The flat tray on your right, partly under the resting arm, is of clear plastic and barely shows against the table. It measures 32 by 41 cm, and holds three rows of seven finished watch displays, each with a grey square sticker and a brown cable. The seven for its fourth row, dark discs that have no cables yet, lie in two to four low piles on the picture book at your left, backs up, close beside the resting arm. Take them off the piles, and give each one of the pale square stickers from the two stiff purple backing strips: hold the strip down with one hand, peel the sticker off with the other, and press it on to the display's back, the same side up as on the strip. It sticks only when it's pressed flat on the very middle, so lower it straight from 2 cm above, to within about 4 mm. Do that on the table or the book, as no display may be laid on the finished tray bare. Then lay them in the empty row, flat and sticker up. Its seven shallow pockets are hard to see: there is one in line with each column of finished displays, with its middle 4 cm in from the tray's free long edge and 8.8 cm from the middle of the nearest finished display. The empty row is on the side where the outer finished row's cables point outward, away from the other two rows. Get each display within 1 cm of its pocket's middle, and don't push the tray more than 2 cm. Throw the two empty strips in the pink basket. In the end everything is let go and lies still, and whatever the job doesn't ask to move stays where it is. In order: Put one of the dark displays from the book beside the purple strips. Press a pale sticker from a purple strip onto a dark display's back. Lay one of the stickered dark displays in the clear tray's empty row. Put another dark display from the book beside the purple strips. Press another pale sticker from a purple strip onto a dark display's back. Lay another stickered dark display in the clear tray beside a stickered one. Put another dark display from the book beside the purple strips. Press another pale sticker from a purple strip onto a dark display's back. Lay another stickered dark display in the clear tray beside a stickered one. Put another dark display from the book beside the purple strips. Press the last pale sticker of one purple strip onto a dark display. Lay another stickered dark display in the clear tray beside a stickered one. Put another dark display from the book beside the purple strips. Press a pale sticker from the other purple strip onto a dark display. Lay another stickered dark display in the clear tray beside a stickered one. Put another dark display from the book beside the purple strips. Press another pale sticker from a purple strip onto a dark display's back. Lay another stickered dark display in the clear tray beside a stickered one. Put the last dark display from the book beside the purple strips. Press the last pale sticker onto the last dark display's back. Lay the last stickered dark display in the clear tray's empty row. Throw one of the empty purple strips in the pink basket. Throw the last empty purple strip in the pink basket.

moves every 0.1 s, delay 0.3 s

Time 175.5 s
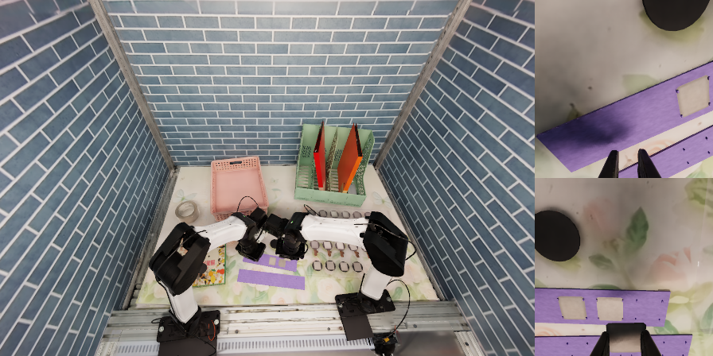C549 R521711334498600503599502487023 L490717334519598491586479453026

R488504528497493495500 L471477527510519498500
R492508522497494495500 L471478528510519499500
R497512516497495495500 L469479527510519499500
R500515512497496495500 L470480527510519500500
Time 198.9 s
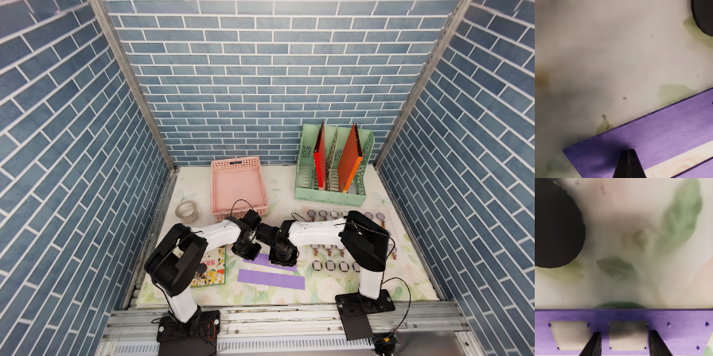C549 R517722330501600501599499485035 L487721337522597498587479455000

R504505499 L496505494498500502500
R504505499499500498495 L495505494497500502500
R504505499499500498495 L496505494497500502500
R504505499499500498492 L495505494497500502500
R505504499499500498492 L496505494498500502500
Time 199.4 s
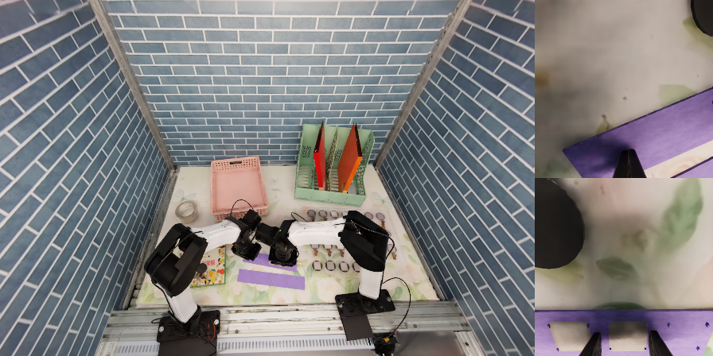C549 R517722330502600501599498485035 L487721337523597499587479455000

R505504499499500498492 L496505494498500502500
R505504499499500498492 L496505494497500502500
R504504499499500499492 L496505494497500502500
R504504499499500499492 L495505494497500502500
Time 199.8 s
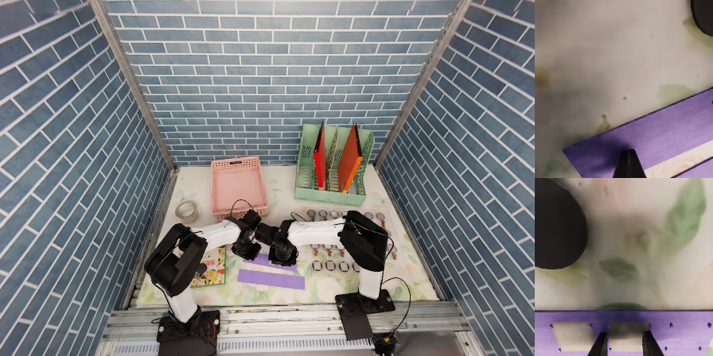C549 R517722330502600501599498485025 L487721337523597499587479455000

R504504499499500499495 L496505494498500502500
R504504499499500499506 L496505494498500502500
R504504499 L496505494497500502500
R504504499 L495505494498500502500
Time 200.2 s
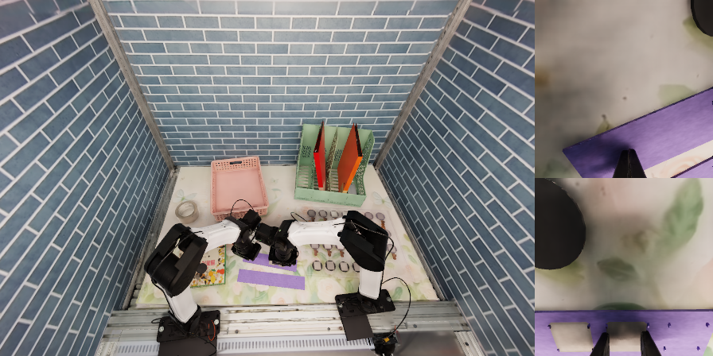C549 R517722330502600501599498485023 L487721337523597498587479455000

R504504499500500503500 L496505494498500502500
R503503498501500507500 L496505494498500502500
R503503498502500511500 L495505494497500502500
R502502498501500513500 L496505494497500502500
R502500498500499510500 L496505494497500502500
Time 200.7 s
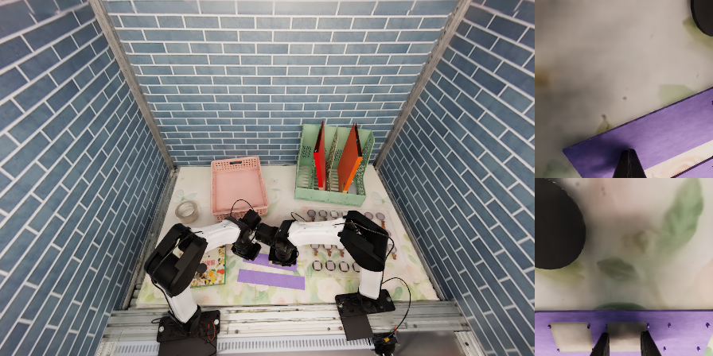C549 R517722330501600501599499485023 L487721337523597499587479455000

R502498498498499506500 L496505494497500503500
R502493498498499500500 L496505494497500503500
R501488498497499497500 L496505494498500502500
R501480498497499492500 L496505495498500502500
